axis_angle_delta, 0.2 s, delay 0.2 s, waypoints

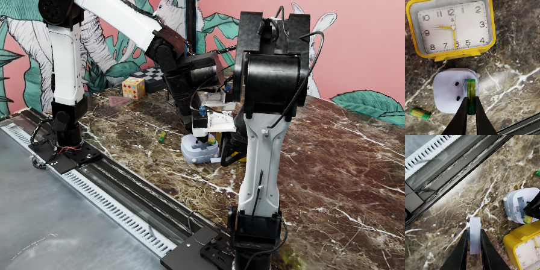R 152 -109 87, -25 35 -90, 67 74 10, 20. L 204 9 74, 29 -16 -94, -46 -89 1, 13. Camera -406 -567 579, 62 59 -51, 69 -73 0

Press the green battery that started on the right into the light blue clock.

right position: 0.0 0.0 0.0; rotation: -0.22 -0.27 0.94 0.3; gripper: 1.8
left position: 0.0 0.6 -1.8; rotation: 0.77 0.54 -0.35 2.4; gripper: 2.1
